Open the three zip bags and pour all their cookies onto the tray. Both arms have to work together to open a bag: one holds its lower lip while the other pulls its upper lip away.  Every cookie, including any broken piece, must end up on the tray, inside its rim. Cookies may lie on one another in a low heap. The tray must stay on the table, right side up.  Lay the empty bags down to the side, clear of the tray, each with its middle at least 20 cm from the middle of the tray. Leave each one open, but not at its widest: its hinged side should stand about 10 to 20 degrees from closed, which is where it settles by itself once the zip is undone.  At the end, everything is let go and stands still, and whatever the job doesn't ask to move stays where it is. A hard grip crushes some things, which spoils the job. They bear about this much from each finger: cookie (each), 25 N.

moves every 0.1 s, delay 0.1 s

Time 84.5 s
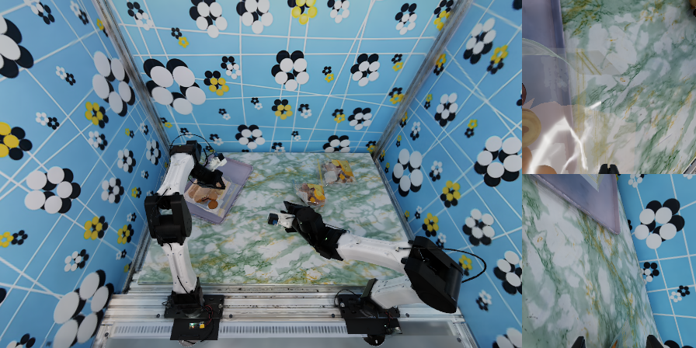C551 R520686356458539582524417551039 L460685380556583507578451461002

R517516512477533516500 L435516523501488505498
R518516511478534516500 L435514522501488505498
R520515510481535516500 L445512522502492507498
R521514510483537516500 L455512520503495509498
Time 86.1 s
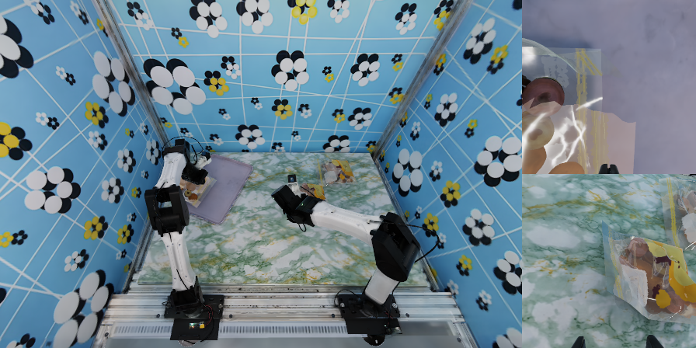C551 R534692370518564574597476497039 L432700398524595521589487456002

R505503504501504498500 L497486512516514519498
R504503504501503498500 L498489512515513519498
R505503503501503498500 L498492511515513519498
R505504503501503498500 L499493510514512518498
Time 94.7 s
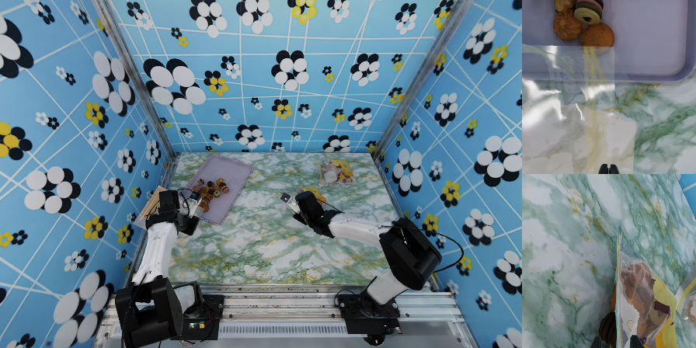C551 R541704370490565575551439560019 L428699345504590543594511468002

R480494479501457502500 L513512442478481467500
R478494478501456503500 L516512451482485471500
R477494476501455503500 L518514460485489475500
R478494475501454503500 L519517472490495481500
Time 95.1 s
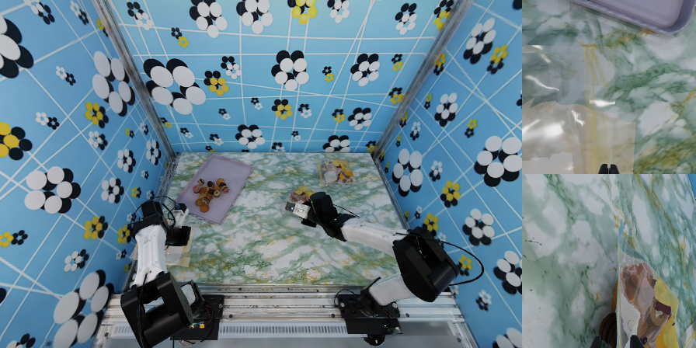C551 R540704366468566568531440574019 L426702332518594530598484490002

R478494473501454503500 L518520480493498486500
R480495472500455503500 L515516487496500491519
R481496471499455503500 L512512491498501493519
R482496474499460503500 L509506494499501495512
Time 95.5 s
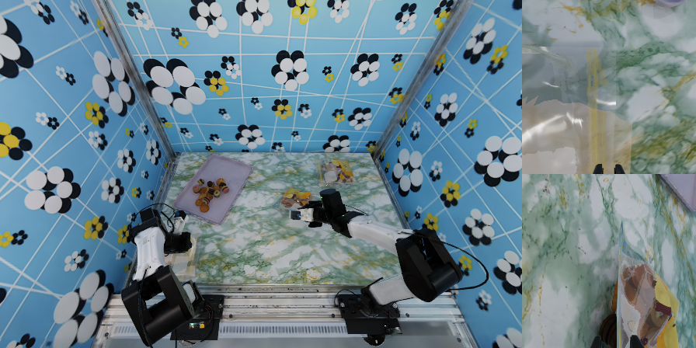C551 R538704360442566548498440580019 L429707326528593524596472497014

R484497477499466504500 L509504494499501495500
R487497481499475504500 L506496492499501495500
R490496484499483504500 L504489490499501495500
R492496488498489504522 L500473491499503496500
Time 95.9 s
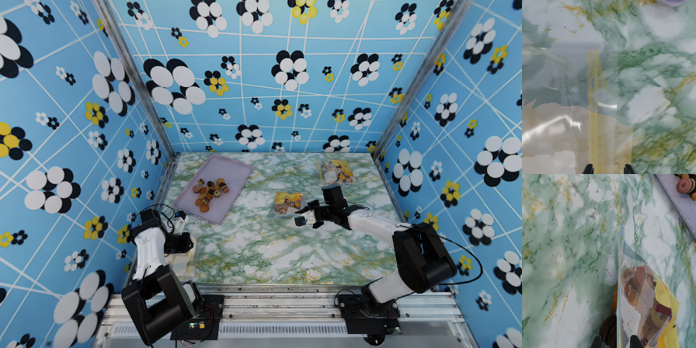C551 R535704356431565531476439576019 L428707326528593525596472498020

R493496491498493504522 L499459492500506496500
R495497494497495503513 L507454503502516497500
R496497496497496502500 L517458510501525497500
R498497497498497502500 L534466524501535497500
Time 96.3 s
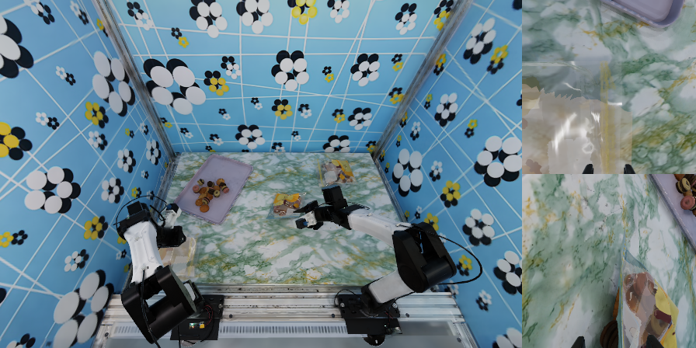C551 R534703354428564526473439574040 L424695330526593527597475492020

R499497498 L545469534503541497500
R506495497 L555475538505544497500
R511491497 L559478538506544498500
R518485493502501499495 L566485534506543497500
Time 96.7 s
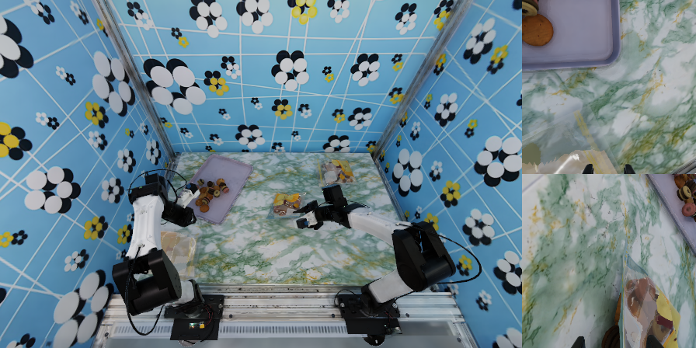C551 R534703354426563523472440575040 L436685345533592520585479452020

R521478489504500498495 L570489531506543497500
R514485483513498493491 L575495524506541497500
R507500477519497489493 L577499519506540497500
R499514473527498484500 L579504511506538496500
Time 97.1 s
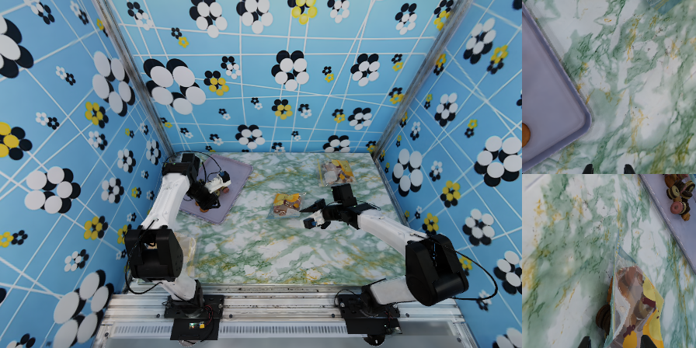C551 R539697351427563528471435570031 L459682358539591510556485418020

R494516476535501482500 L580507508507537496500
R495495486544506486500 L580511502507536495500
R498475494550510491500 L580512498507535495500
R504456502549514497500 L575516492506532494500
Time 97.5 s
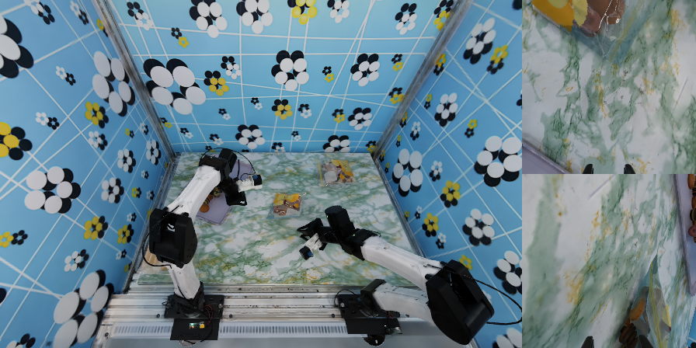C551 R536703336434564539454424547029 L485686361542591500521491403020

R509448504544517502500 L571519489505529494500
R512456509533517504500 L554521488503521495500
R514468510522515504500 L541520491502515495500
R513482513513513502500 L523514494501509496500
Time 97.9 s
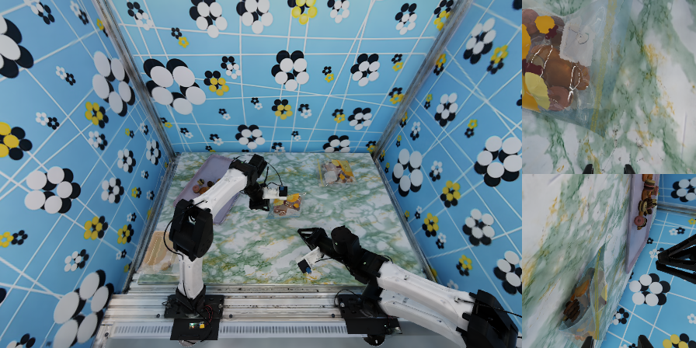C551 R535692332435544562457412517029 L505692358543590494495495400020

R510490511508510501500 L511510496500505497500
R507494508506507501500 L504508494498504498500
R505494506505506502500 L502508492496503499500
R504494505505505502500 L500508491496503499500
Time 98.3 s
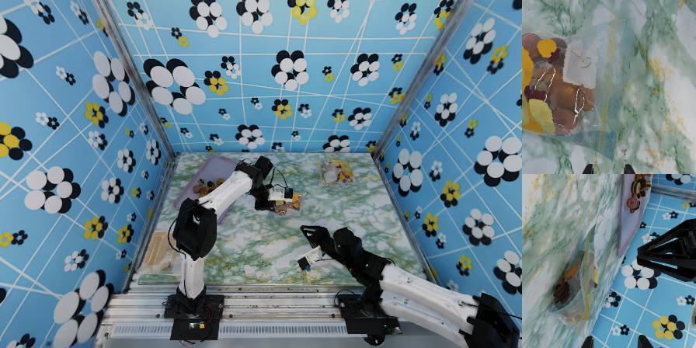C551 R537689334440539570458410514029 L511694359545589496490500401020

R504494505505505502500 L500508491496503499500
R503495504504504502500 L500508490495503499500
R502495503503503502500 L500507490495503499500
R501496502 L500505491496503499500
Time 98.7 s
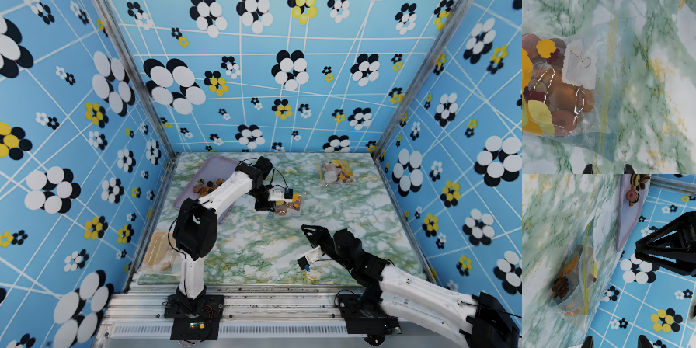C551 R538689335442537572458410513029 L511694359545589495489500401020

R500497501 L499504492496502500500
L499503494497502500500
L499501497
L499500498
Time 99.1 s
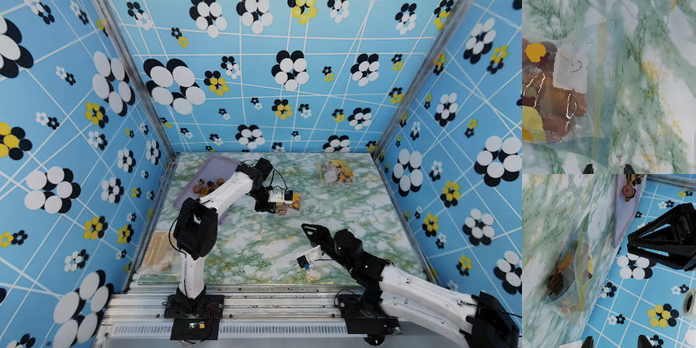C551 R538687335443535574459409511029 L512696357546588492487498401020

hold
hold
hold
hold
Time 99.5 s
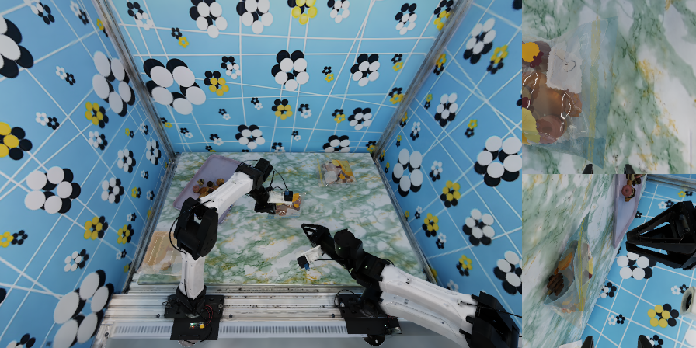C551 R538687335443535574460409511029 L512696357546588490486496401020

L501499501
L501499501
L500499502
L500499502
L500499502
L504504504502502500500
L507509507502504500500
L512517508502505501500
L513522509503505501500
L514521508503505500500
L511514507504504500500
